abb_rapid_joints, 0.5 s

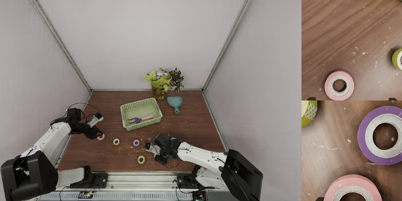R joints 51 75 33 -31 -7 -19, 135 -100 23, 9 31 -95, 95 -31 -2, 53. L joints 14 78 52 -52 23 48, 266 306 104, 28 -33 -90, -61 -78 10, 70. Camera -53 -64 794, 65 2 -76, 0 -100 -2
T_ROB_R: MoveAbsJ [51.2,74.9,32.8,-30.6,-7.5,-19.0], vmax, fine, tool0;
T_ROB_R: g_MoveTo 53.4;
T_ROB_L: MoveAbsJ [13.7,77.6,51.6,-52.4,23.2,48.2], vmax, fine, tool0;
T_ROB_L: g_MoveTo 70.0;

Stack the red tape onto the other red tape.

T_ROB_R: MoveAbsJ [39.2,54.6,30.0,-18.5,-32.3,-20.9], vmax, fine, tool0;
T_ROB_R: g_MoveTo 38.8;
T_ROB_L: MoveAbsJ [11.2,63.1,41.9,-43.3,47.6,10.2], vmax, fine, tool0;
T_ROB_L: g_MoveTo 69.7;
